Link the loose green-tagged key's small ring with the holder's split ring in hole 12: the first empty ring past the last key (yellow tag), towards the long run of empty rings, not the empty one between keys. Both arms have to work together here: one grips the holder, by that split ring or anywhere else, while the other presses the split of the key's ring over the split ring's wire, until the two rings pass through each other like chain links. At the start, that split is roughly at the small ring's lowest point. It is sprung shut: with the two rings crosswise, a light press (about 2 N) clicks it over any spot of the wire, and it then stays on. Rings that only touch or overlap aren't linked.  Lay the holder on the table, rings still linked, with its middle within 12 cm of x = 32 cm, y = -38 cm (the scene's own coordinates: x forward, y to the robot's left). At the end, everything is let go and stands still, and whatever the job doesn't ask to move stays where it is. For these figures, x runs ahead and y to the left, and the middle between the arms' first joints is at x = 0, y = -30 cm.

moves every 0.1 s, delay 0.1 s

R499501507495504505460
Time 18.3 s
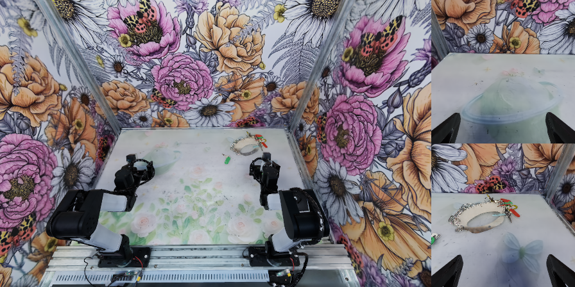C549 R561692386511528595599494490092 L407692386500525597600499501092

R498502514491508509460
R498501523488512513466
R498500526487515515486
R500509524484517516492
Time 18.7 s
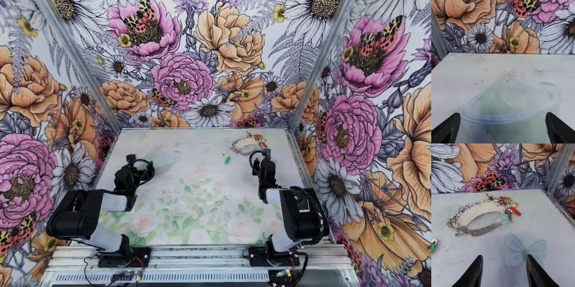C549 R560691391514535593599500485044 L407692386500525597600499501092

R501518521482519516500
R502522520481520515500
R501521521482521514500
R501519521483523512500
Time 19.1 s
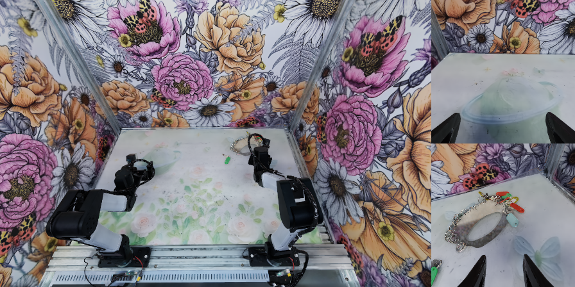C549 R558693401521550584595512470040 L407692386500525597600499501092

R501518521484524511500
R502519519484525509500
R503520517484526508500
R504521514484526505500
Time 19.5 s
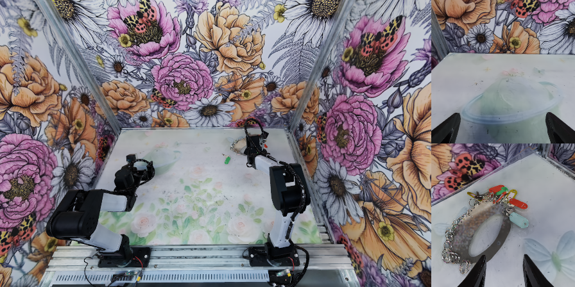C549 R557696410528562573586517453040 L407692386500525597600499501092

R504521510485526503500
R505517501488521501500
R506516496489520499500
R507514494490518498500
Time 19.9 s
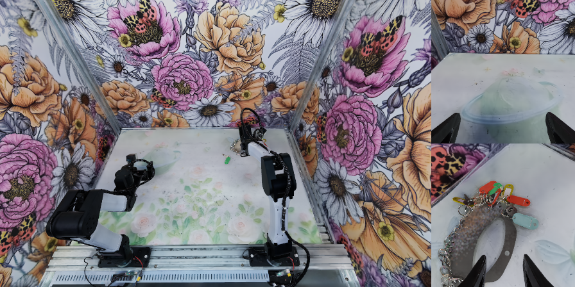C549 R556702419538573557572515432040 L407692386500525597600499501092

R506511499492518498500
R506510497493515497500
R506510494493514496500
R506509493493514495500
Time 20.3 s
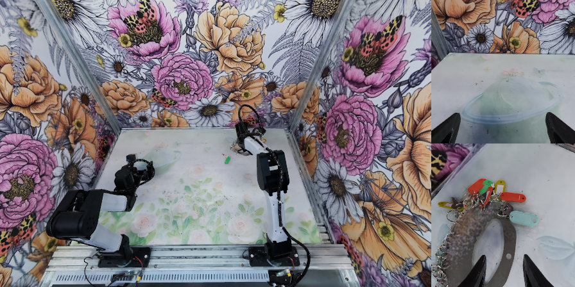C549 R556704421544576547562512422040 L407692386500525597600499501092

R506509495493514495500
R506509495493514495500
R507508492493512495500
R507506489494509495500
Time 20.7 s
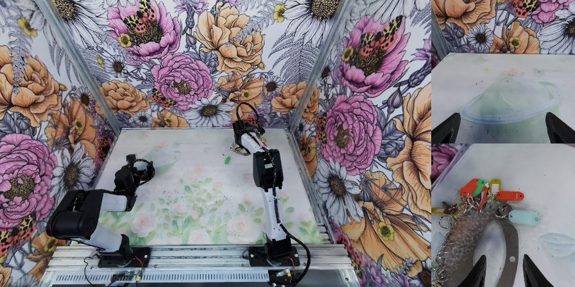C549 R555706423549577541554510417040 L407692386500525597600499501092

R507503488495506495500
R506501489496504495500
R505500492497503495500
R505500494497502495500
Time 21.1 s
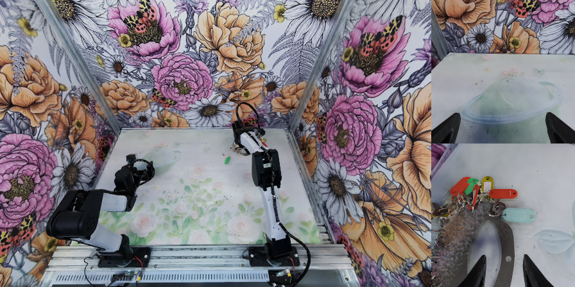C549 R556708421551578535549507413040 L407692386500525597600499501092

R504500496498502496500
R503501497498501497500
R502501498
hold
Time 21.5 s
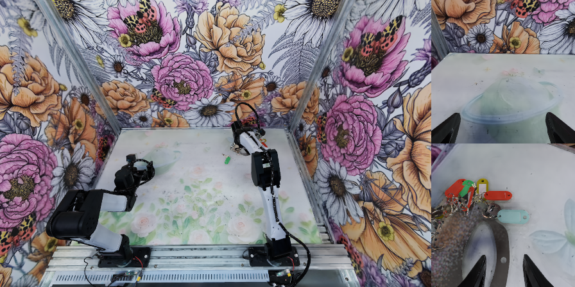C549 R557708420555577533548503412040 L407692386500525597600499501092

hold
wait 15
R498508501
R497515502501501500500
R497515502
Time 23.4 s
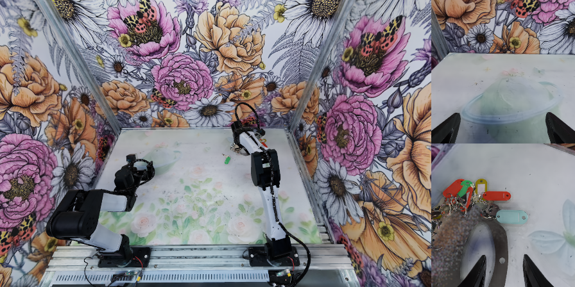C549 R557708420555577532548502412040 L407692386500525597600499501092

R497517501
R499516500
R500513499
R501514498500502500500
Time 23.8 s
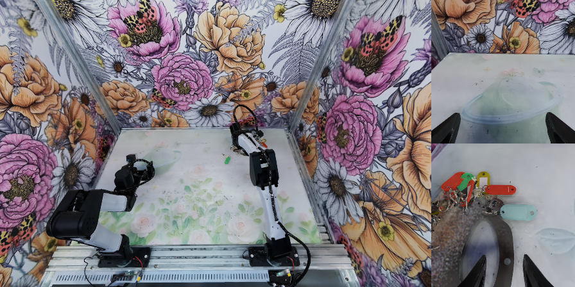C549 R556712421555577533548503413040 L407692386500525597600499501092

R501515497
R501516497
R501513497
R501512496
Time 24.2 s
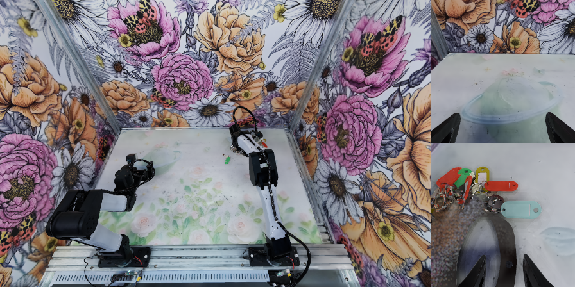C549 R555715422555577533548503412040 L407692386500525597600499501092

R501513496
R502513495
R502511495
R502509495
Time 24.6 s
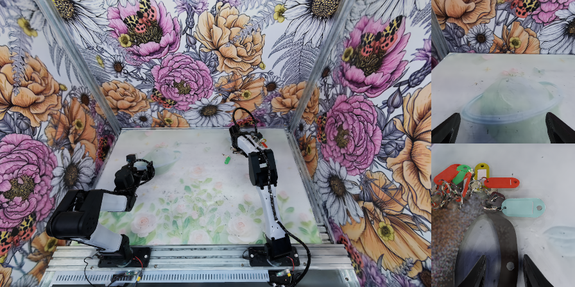C549 R555716422555577533548504412040 L407692386500525597600499501092

R502507496
R502507496
R502506496
R502505496
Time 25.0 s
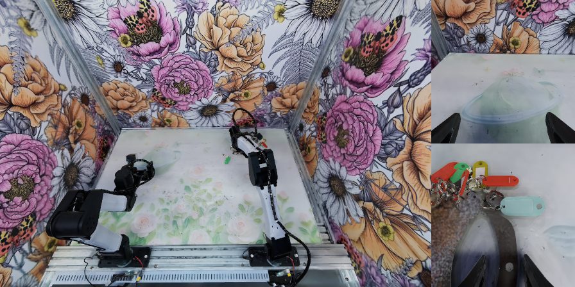C549 R555717422555576533547504412040 L407692386500525597600499501092

R501505496
R501505496
R499505496498501502500
R498505496498500502500
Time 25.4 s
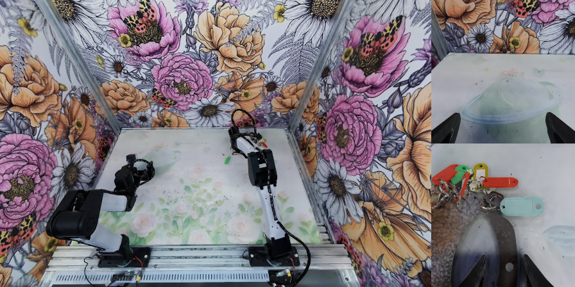C549 R555717422557575534547504412040 L407692386500525597600499501092

R498505497497500502500
R498505497497500502460
R498504497497500502460
R497504500499499503481
